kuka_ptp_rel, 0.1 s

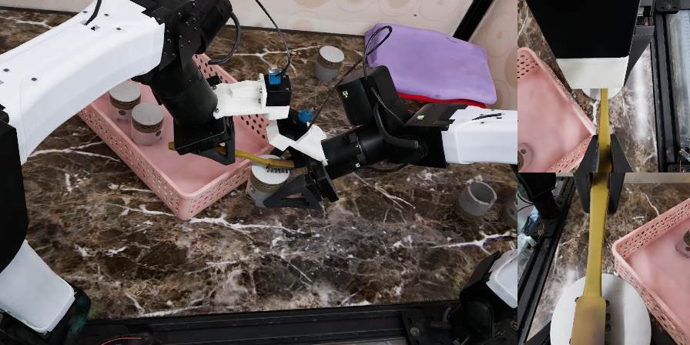R joints 42 81 44 -11 -38 -33, 191 8 131, -3 82 -57, 100 2 -2, 55. L joints -35 77 72 -66 26 51, 189 82 199, -1 -52 -85, -100 1 1, 10. Camera -251 195 703, 61 -23 -76, -13 -97 19

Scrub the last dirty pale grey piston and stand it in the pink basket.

R: PTP_REL {A1 0.50, A2 0.05, A3 0.11, A4 -0.17, A5 0.08, A6 0.09}
R: GRIP(14.0)
L: PTP_REL {A1 0.94, A2 -0.10, A3 -0.12, A4 0.24, A5 -0.11, A6 -1.72}
L: GRIP(0.0)
